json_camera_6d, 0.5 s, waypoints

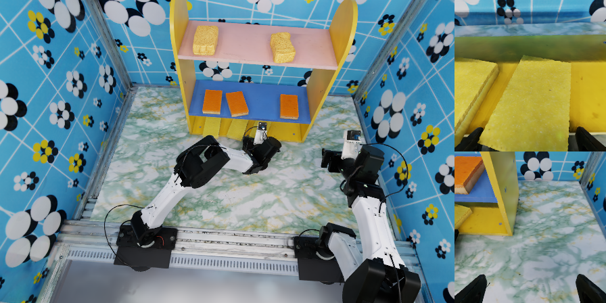R 386 1 841, 5 -47 88, 100 6 -2, 89. L 136 -58 1038, 8 -55 83, 100 10 -3, 89. Camera 871, 1 -53 -85
{"right": {"position": [0.386, 0.001, 0.841], "rotation": [0.042, -0.881, -0.472, 0.998, 0.059, -0.021], "gripper": 0.089}, "left": {"position": [0.136, -0.058, 1.038], "rotation": [0.064, -0.829, -0.556, 0.995, 0.095, -0.028], "gripper": 0.089}}

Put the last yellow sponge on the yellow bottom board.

{"right": {"position": [0.386, 0.002, 0.841], "rotation": [0.043, -0.881, -0.471, 0.998, 0.059, -0.021], "gripper": 0.090}, "left": {"position": [0.115, -0.003, 0.968], "rotation": [0.070, -0.834, -0.548, 0.997, 0.075, 0.013], "gripper": 0.090}}
